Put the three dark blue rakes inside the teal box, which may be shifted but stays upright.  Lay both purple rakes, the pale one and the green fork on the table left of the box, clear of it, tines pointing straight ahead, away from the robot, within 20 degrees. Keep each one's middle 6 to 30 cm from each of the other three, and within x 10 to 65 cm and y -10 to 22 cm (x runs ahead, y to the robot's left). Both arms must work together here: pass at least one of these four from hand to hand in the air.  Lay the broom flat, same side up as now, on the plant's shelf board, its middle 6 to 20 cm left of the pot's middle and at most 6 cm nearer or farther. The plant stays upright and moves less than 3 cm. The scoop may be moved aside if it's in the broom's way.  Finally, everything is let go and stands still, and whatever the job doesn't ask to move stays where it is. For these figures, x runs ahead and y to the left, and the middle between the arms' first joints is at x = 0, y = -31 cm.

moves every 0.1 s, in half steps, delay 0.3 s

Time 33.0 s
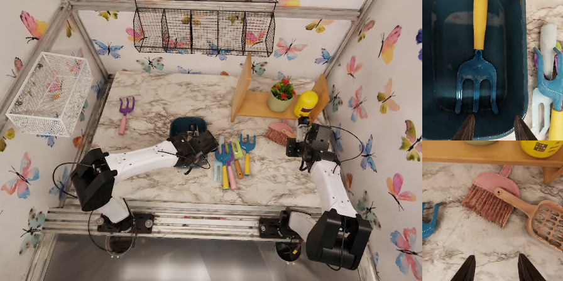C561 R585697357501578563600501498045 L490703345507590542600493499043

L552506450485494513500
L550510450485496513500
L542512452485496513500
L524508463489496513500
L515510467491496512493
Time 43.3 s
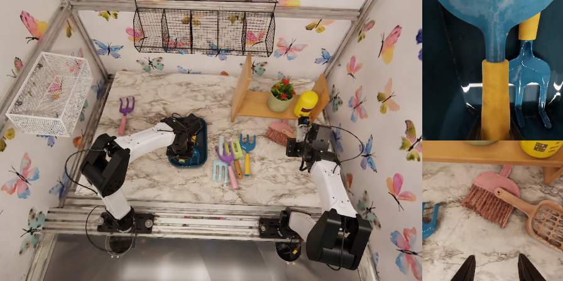C561 R585697357501578563600501498045 L473715349500600509600501492024

L494532498496498500514
L492526498496498500514
L492524496496498500511
L490524494494498502500
L490524492494498502500
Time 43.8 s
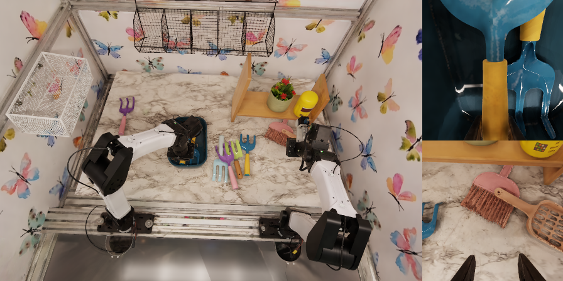C561 R585697357501578563600501498045 L474718350500600509600500492032

L490520492494498502500
L494514494
L498506498
hold
hold
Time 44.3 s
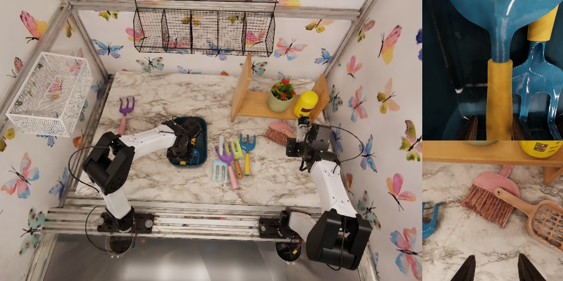C561 R585697357501578563600501498045 L473720349500600508600501492038

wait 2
L500482500
L500464500
L502428502
L506394504
L516392503506500498500
L520406495506500498500
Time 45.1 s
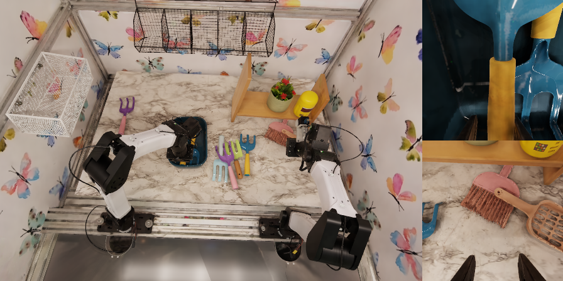C561 R585697357501578563600501498045 L472720349499600506600501493038

L533436486508500498500
L549454484510498500500
L572466489516498497500
L584472500520496495500
L586482504520494497500
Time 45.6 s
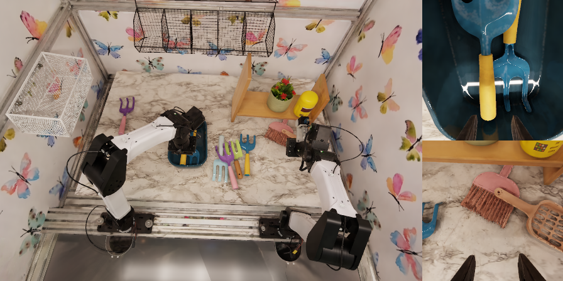C561 R585697357501578563600501498045 L477706350501600509600499491038

L586488506520492497500
L591486510522492495500
L593482512524492493500
L585482512524492493500
L577482513522492493500
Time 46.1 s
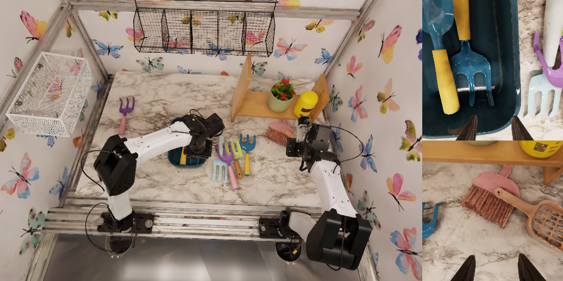C561 R585697357501578563600501498045 L493704347503599516599499489038

L561484513520492495500
L549484514518492495500
L561488511520494495500
L578490509522494493500
L594492506524496491500
